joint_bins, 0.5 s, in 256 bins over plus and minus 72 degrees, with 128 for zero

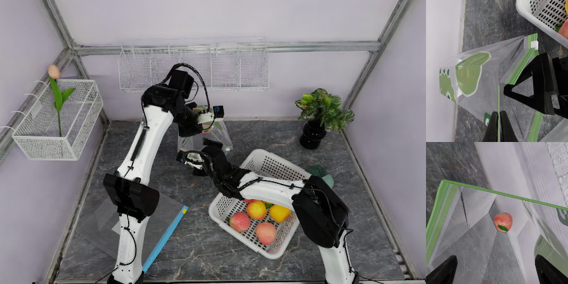R joints 49 119 85 11 24 -48, 439 98 161, 86 36 -37, 49 -35 80, 90. L joints -20 127 149 -83 12 65, 458 103 264, 36 -37 -86, -93 -10 -35, 1. Camera -113 62 872, 64 -1 -77, -1 -100 0

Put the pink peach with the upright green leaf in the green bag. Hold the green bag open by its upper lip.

134 104 107 124 134 131 255 128 128 127 129 128 128 0
